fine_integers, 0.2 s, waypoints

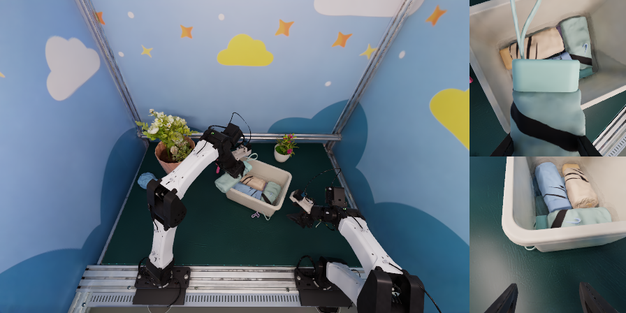R 230 -213 124, 41 64 -65, 84 -54 -1, 60. L 349 28 224, 13 -33 -93, -70 -69 15, 50. Camera -140 40 882, 66 -1 -75, 1 -100 1
22967,-21271,12434,-22274,-12047,-10210,6003,34868,2795,22393,26456,-10679,3594,4960

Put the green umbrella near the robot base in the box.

22967,-21271,12433,-22270,-12039,-10199,6008,38842,-365,21298,27651,-8282,4428,876
